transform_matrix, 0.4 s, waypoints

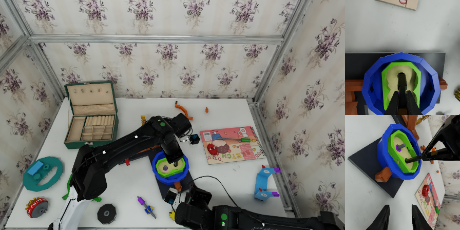R 158 -141 116, 79 20 -59, 61 -36 70, 30. L 298 -91 112, 9 -24 -97, -93 -36 1, 9. Camera -113 -62 867, 65 -1 -76, 0 -100 2
right matrix: 0.074 0.614 0.786 0.158 0.912 -0.362 0.196 -0.141 0.404 0.702 -0.586 0.116; gripper: 0.030
left matrix: 0.345 -0.935 0.085 0.298 -0.902 -0.355 -0.244 -0.091 0.258 0.007 -0.966 0.112; gripper: 0.009

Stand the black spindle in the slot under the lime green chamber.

right matrix: 0.074 0.612 0.787 0.158 0.911 -0.363 0.196 -0.141 0.406 0.702 -0.585 0.116; gripper: 0.031
left matrix: 0.349 -0.933 0.086 0.299 -0.901 -0.359 -0.243 -0.091 0.257 0.007 -0.966 0.100; gripper: 0.000
